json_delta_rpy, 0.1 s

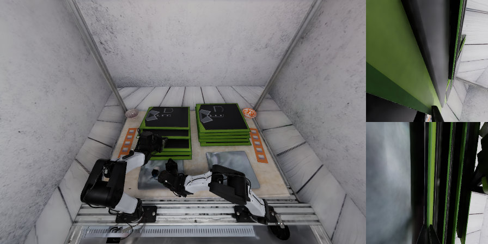R 272 147 46, 91 22 -34, 35 2 94, 4. L 398 179 101, 71 -51 -49, 46 -18 87, 6. Camera -59 61 801, 66 0 -75, 0 -100 -1

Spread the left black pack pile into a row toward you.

{"right": {"position": {"x": -0.9, "y": 0.3, "z": 0.2}, "grip": 0.00}, "left": {"grip": 0.03}}
